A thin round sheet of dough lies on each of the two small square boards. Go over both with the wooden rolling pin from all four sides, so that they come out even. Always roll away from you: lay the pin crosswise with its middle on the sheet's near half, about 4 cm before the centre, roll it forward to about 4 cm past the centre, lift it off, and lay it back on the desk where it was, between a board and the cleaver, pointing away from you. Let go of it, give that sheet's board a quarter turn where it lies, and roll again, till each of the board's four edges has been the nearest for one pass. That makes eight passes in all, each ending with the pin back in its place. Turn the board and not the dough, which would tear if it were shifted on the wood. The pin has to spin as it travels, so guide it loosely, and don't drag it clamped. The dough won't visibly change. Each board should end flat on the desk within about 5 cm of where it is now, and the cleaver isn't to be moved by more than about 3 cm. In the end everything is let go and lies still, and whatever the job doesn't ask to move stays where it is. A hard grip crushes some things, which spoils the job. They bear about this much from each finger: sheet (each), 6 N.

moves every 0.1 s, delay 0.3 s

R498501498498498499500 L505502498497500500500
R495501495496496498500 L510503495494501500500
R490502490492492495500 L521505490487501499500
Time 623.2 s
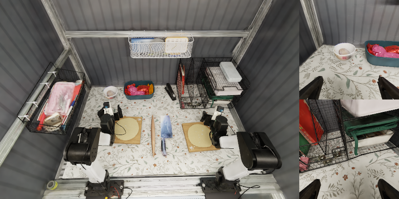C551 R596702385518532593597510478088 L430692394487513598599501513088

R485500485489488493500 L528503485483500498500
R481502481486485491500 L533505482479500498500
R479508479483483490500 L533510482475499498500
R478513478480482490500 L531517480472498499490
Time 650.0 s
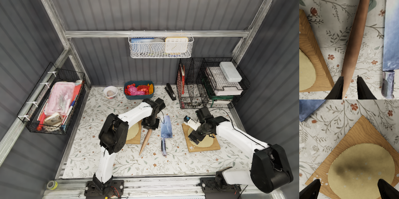C551 R565708351490596526569488572088 L495711361499600501598502479020

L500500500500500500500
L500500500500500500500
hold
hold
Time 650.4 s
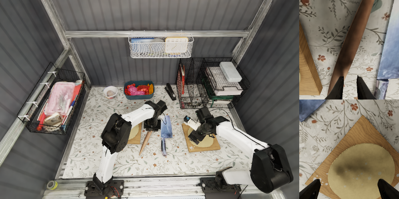C551 R565708351490596526569488572088 L497716360500600500600500492019

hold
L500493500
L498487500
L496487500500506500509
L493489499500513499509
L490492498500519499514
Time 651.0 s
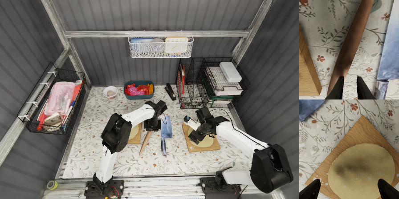C551 R565708351490596526569488572088 L497715360500600501600500492019

L488492498500521499509
L487492497500523499513
L488491497500523498509
L491491497500517498505
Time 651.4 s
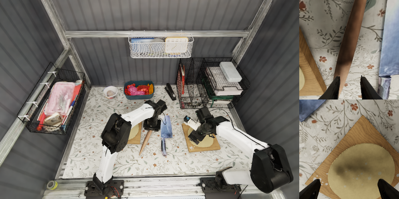C551 R565708351490596526569488572088 L496715360499600499598500480033

L494492498501511498500
L497500498501506498500
L498506498501503498500
L498506499
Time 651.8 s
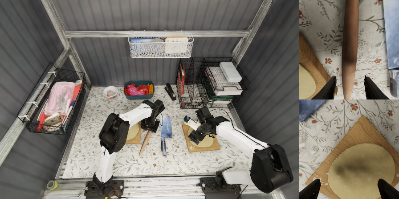C551 R565708351490596526569488572088 L493714360499600498593500462044

L500506501
L500507502
L500508501
L499508501
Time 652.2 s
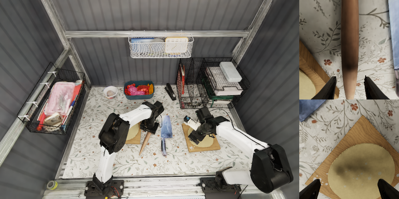C551 R565708351490596526569488572088 L492717359499600497591500459044

L499507501
L499508501
L499510500
L498510499
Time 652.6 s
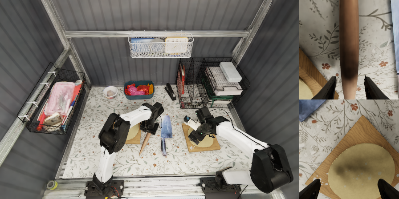C551 R565708351490596526569488572088 L492719359499600499591500459044

L498508499
L498507499
L498506499
L497506498
